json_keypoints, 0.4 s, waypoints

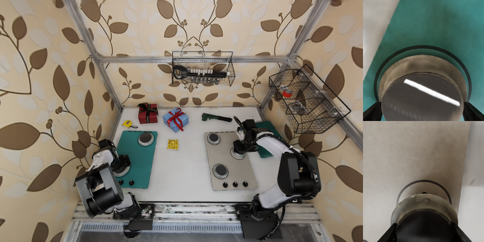R 315 -285 76, 20 1 -98, 6 -100 0, 62. L 215 424 47, 14 8 -99, 48 -88 0, 93. Camera -117 54 888, 63 1 -78, 1 -100 -1
{"right": {"points": [291.2, -286.1, 194.0, 312.7, -243.8, 76.4, 318.0, -325.8, 76.6]}, "left": {"points": [198.2, 414.6, 165.0, 242.4, 374.3, 46.6, 188.3, 473.3, 46.5]}}

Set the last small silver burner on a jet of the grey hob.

{"right": {"points": [290.3, -286.1, 182.7, 312.4, -249.3, 65.0, 316.7, -320.7, 65.3]}, "left": {"points": [201.6, 416.8, 219.1, 245.4, 375.0, 101.0, 197.6, 477.7, 101.2]}}
